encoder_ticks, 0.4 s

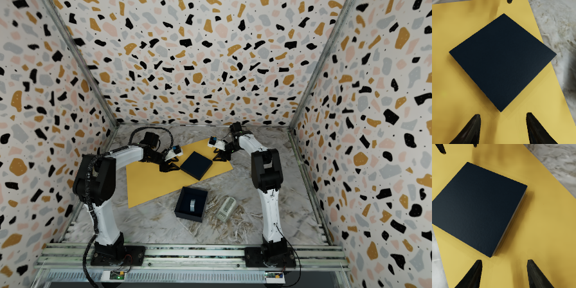R joints 13 134 107 -45 -43 -65, 469 -78 59, 6 71 -70, 100 -9 -1, 49. L joints -11 114 75 -29 39 56, 405 119 62, 17 -68 -71, -97 -25 2, 50. Camera -125 -69 879, 63 -1 -77, 0 -100 2
2192,3573,3261,1534,1555,1312,49,1926,3344,2901,1718,2490,2689,50

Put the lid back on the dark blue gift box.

2175,3635,3353,1387,1474,1145,50,1926,3344,2901,1718,2490,2689,50
